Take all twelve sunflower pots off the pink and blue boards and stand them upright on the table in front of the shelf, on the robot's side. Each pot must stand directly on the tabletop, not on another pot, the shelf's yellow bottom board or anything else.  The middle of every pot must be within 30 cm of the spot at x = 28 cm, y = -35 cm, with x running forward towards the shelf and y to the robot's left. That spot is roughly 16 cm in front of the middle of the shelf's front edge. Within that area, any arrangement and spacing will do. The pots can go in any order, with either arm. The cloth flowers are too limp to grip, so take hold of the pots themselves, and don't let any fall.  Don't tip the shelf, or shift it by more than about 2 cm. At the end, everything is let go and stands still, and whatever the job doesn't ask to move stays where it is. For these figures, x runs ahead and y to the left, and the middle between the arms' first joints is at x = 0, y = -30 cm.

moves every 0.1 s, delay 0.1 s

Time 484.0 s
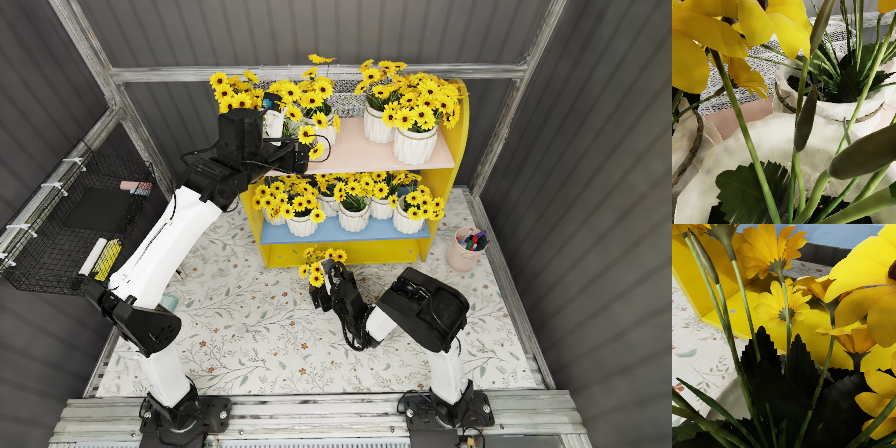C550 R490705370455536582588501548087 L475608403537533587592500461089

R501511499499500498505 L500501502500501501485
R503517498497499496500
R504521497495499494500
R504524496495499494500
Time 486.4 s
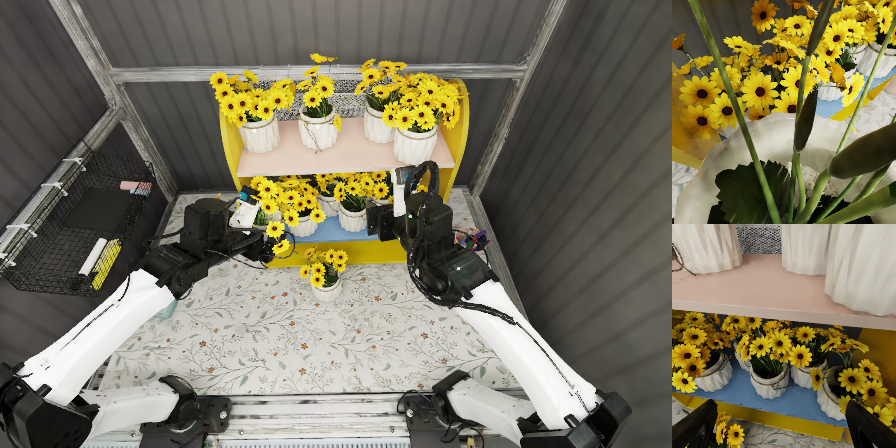C550 R533618374480528594598503520092 L460651368548552571583499445089

R533465506495504496500 L516527505520517488490
R526472504495503497500 L517523505520517488490
R518482500496501498500 L517507507519514489490
R513486499497501498500 L516495506518511490490
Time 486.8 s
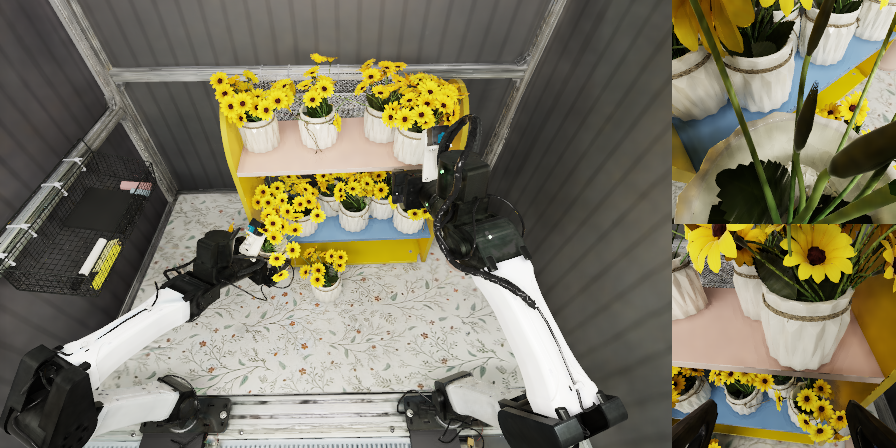C550 R542607377486530594599502514092 L461672368557549565577496436089

R508493496 L514474506518508491490
R504495496 L512465506518506491490
R503496495 L509466504515504493490
R503495496 L506472502512503494490
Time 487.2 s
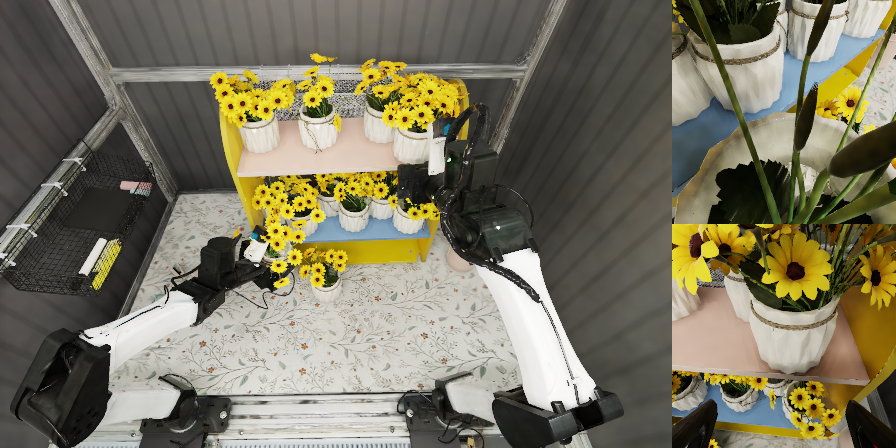C550 R544606378487533593599501513092 L463674369563543565572497431089

R503493497 L505477501510502495490
R503492497 L505478500509502495490
R502492497 L504480501509502496490
R501494497 L503482500507501496490
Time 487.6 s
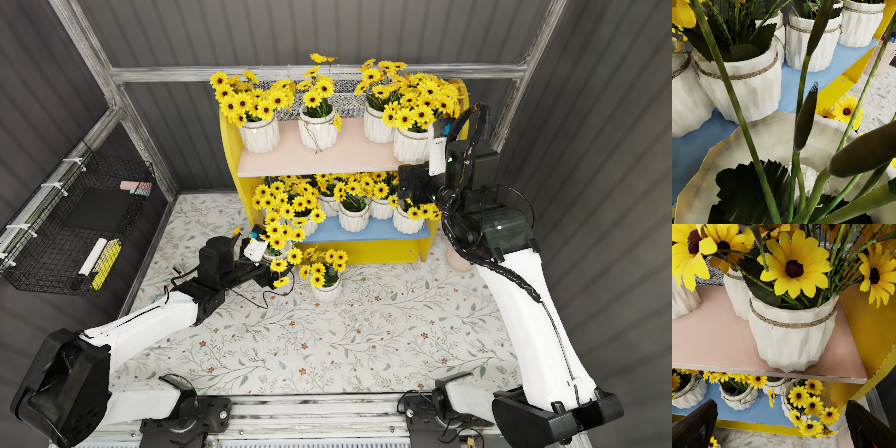C550 R545605377487533593599501513092 L464672370565539565571498430089

R501497498 L502485500506501497490
R501498498 L501489500504500498490
R501498498 L500495501
R500498498
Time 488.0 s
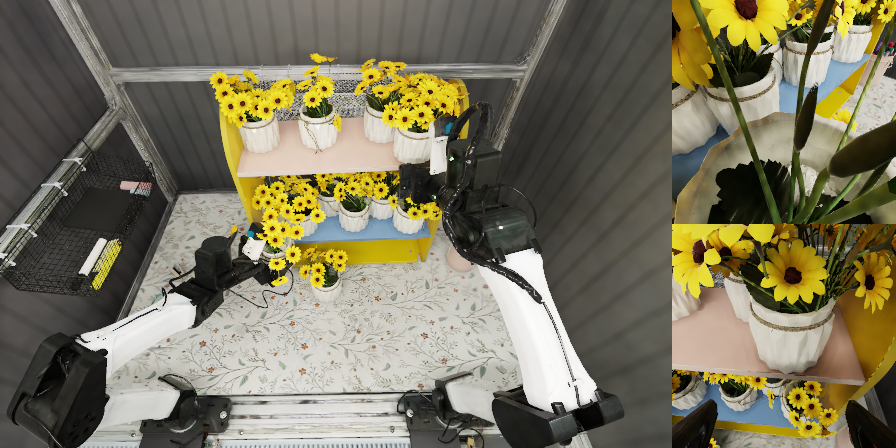C550 R545605377487533594599500513092 L464668370567533567571500429089

R500498498 L499503500
L499503500
L499503500
L499503500
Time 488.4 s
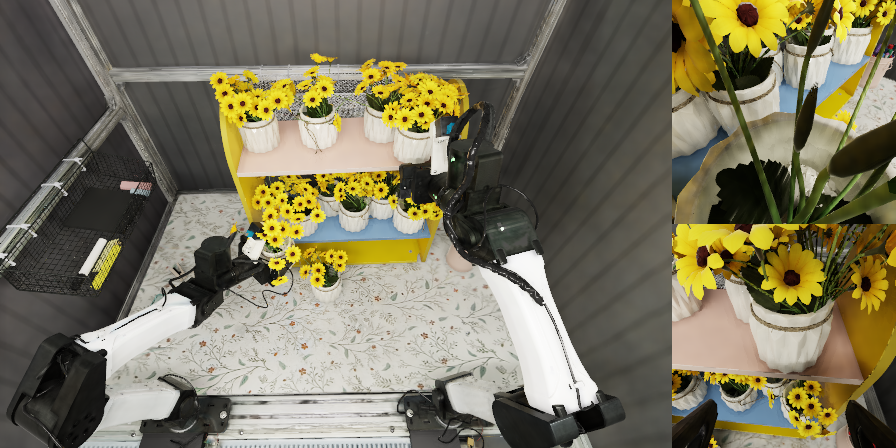C550 R545604377487532594599501513092 L464667370567532567571501429089

L499503500
L499503500
L499503500
L499503500
L499503500
L499502500
hold
R500500508499500500500 L500511500
R500500516497500500500 L500520500
R499501533494500500500 L500542501
R500507547490500499500 L500558503
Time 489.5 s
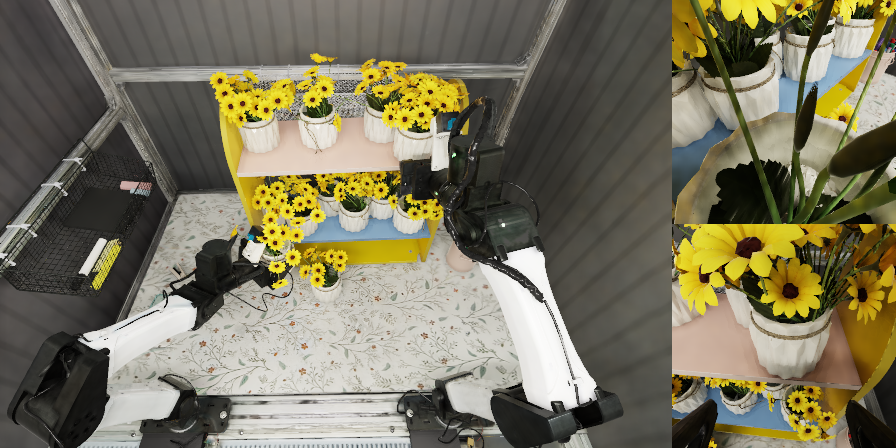C550 R545602379487532594599501513092 L464672369566534567571500430089

R498512549490499499500 L501565504
R497515544490498498500 L502558505505500498490
R496514534492498499500 L504535509509500496490
R497508529495498499500 L505517512513500494490
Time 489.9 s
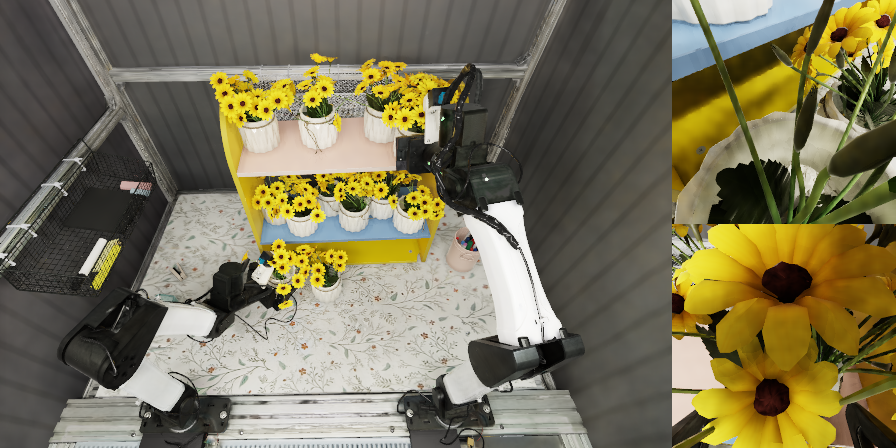C550 R545603394488539591599501512092 L463701366564544562571496430089

R497508524497499499500 L505503512514500494490
R498509522497499499500 L504501510512500495490
R498510518497500499500 L503501507509500496490
R499509515 L502502505507500497490
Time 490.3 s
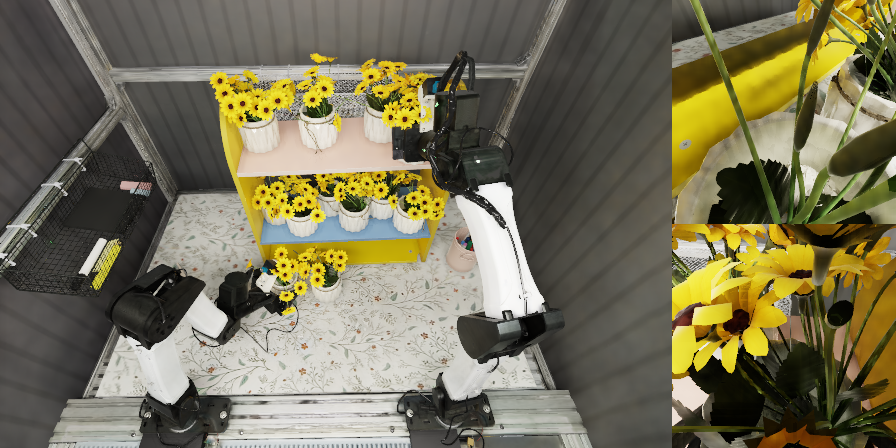C550 R544602401487540591599502513092 L464708368565539565571498429089

R500510510497500499481 L502502504505500497490
R500509507498500499481 L501502503504500498490
R500509506498499499485 L501500502504500498514
R500509506498499499485 L501499502503500498500
